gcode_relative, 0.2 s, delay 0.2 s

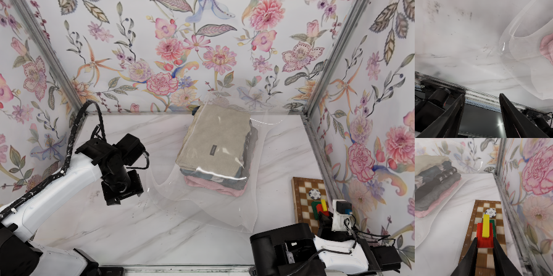R 163 -444 117, 90 -3 -44, -3 -100 -1, 27. L 204 187 177, 3 3 -100, 43 -90 -1, 59. Camera -133 -67 876, 64 0 -77, 0 -100 -1

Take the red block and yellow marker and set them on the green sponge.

T1 G91 G1 X6.6 Y-2.7 Z-6.3 A0.0 B0.0 C0.0 S16.5
T2 G91 G1 X0.0 Y0.0 Z0.0 A0.0 B0.0 C0.0 S60.3
